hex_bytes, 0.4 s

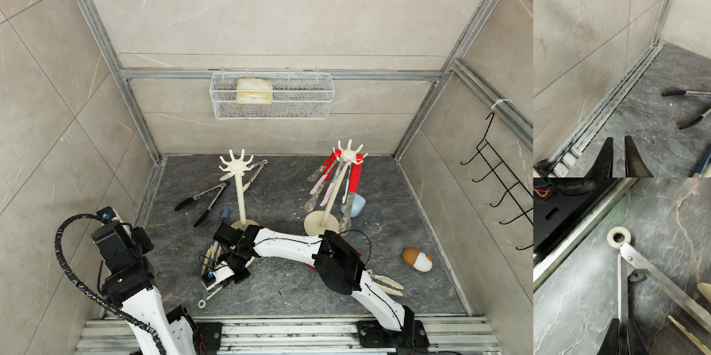R -128 863 260, -44 82 -37, -65 0 76, 9. L -373 643 315, -49 57 66, 80 0 60, 11. Camera 886, 1 77 64, 100 -1 0

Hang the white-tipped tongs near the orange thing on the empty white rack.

9337FC63E8098017F4FFF800800800800800800E0D
